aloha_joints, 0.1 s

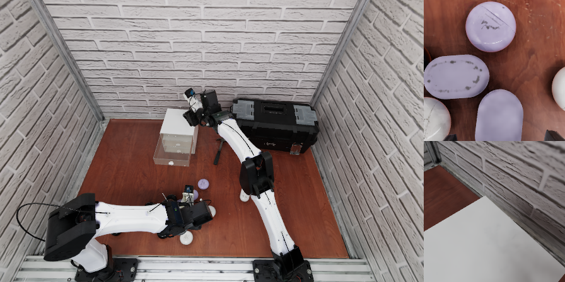R joints 27 145 144 -28 -17 -10, 595 51 207, 61 63 -49, 72 -70 0, 44. L joints -69 94 53 -35 -27 -59, 183 33 55, 49 -5 -87, -11 -99 -1, 62. Camera -116 -48 884, 63 -1 -78, 1 -100 1
[-1.197, 1.645, 0.927, -0.605, -0.464, -1.031, 0.70, 0.469, 2.538, 2.510, -0.493, -0.289, -0.171, 0.50]

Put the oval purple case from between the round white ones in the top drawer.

[-1.183, 1.675, 0.883, -0.509, -0.465, -1.011, 0.71, 0.469, 2.538, 2.510, -0.493, -0.289, -0.171, 0.50]
